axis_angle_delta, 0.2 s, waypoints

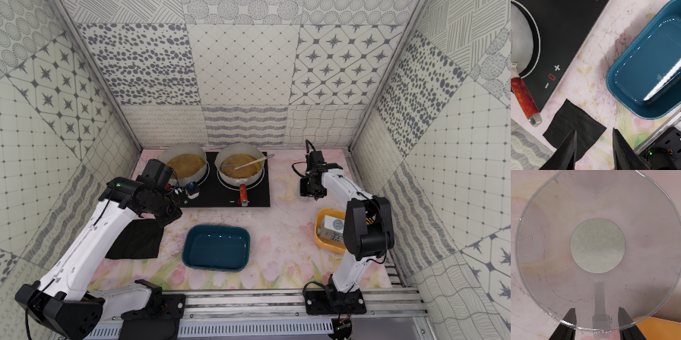R 391 -269 95, 30 -3 -95, -12 -99 -1, 41. L 232 226 235, 31 -10 -95, -80 -56 -20, 35. Camera -127 -21 890, 63 -2 -78, -2 -100 1

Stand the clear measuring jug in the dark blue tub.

right gripper: 0.0
left rotation: 0.35 0.94 0.00 0.1; gripper: 3.5
